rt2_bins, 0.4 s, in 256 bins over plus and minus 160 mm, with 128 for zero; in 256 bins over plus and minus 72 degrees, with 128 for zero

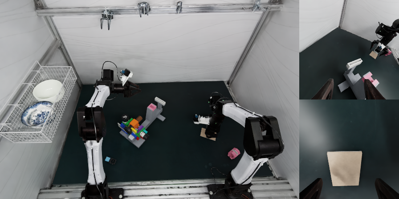R 318 -291 41, 3 0 -100, 92 -40 3, 85. L 514 131 210, 16 -95 -25, -92 -24 31, 52. Camera -129 82 875, 64 -2 -77, -4 -100 -1

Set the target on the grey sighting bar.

0 128 128 119 128 128 128 8 128 128 128 128 128 128 105
